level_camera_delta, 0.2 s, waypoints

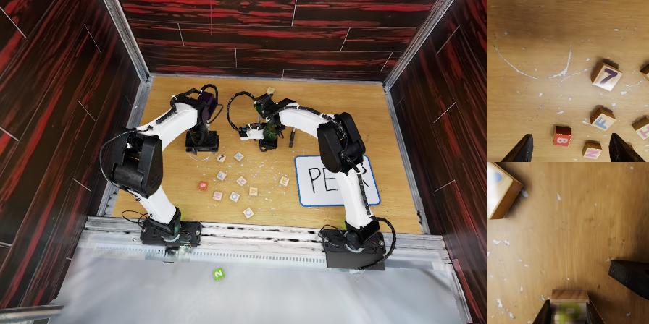R 77 871 529, -20 98 2, 9 0 100, 29. L -142 791 457, 1 100 1, 100 -1 0, 62. Camera 889, 0 89 46, 100 0 0

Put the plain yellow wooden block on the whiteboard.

R509464491500508499471 L500500500500500500501
